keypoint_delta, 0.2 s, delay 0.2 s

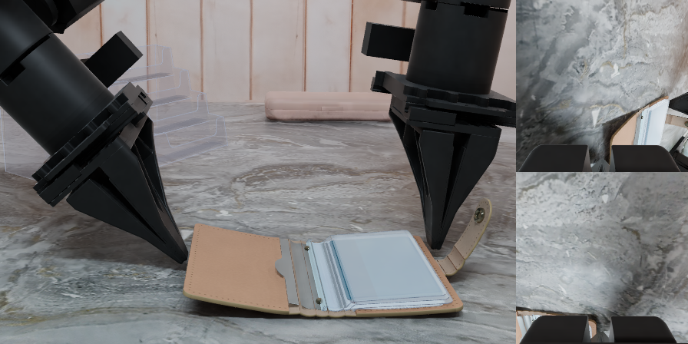R 119 169 425, -14 99 -3, 99 14 2, 0. L -53 171 401, 66 75 2, 75 -66 3, 0. Camera 187, 0 29 96, 100 0 0

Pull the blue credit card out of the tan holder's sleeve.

R499498501502500500502500500 L500500500500500500500500500
